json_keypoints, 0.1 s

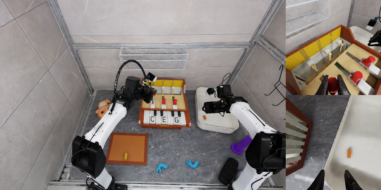R 461 -252 159, 48 18 -86, 21 -97 -9, 35. L 445 89 320, 66 -63 -40, -69 -72 -1, 16. Camera -102 92 877, 67 7 -73, 8 -100 -2
{"right": {"points": [403.4, -273.2, 261.7, 455.5, -224.7, 161.2, 466.8, -278.6, 156.3]}, "left": {"points": [365.1, 164.4, 368.7, 432.3, 75.7, 320.2, 457.4, 101.9, 320.7]}}

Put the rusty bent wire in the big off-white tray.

{"right": {"points": [378.3, -250.0, 283.7, 434.2, -197.8, 187.0, 447.0, -252.5, 181.4]}, "left": {"points": [358.1, 166.7, 412.4, 432.9, 82.5, 369.6, 446.9, 96.7, 370.9]}}
